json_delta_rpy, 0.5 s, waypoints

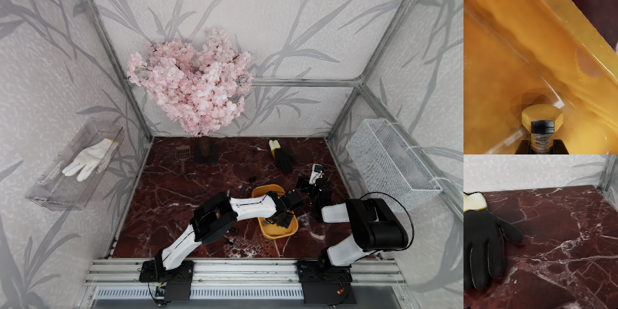R 385 -326 103, 93 -17 -34, -17 -99 2, 92. L 201 -169 28, 14 -29 -95, -57 -81 16, 13. Camera -115 61 880, 63 -1 -77, 0 -100 1

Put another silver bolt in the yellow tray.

{"right": {"position": {"x": 0.0, "y": -0.1, "z": 0.1}}, "left": {"position": {"x": -2.7, "y": 1.8, "z": -4.8}, "rotation": {"roll": 0.9, "pitch": -0.5, "yaw": 0.6}, "grip": 0.00}}
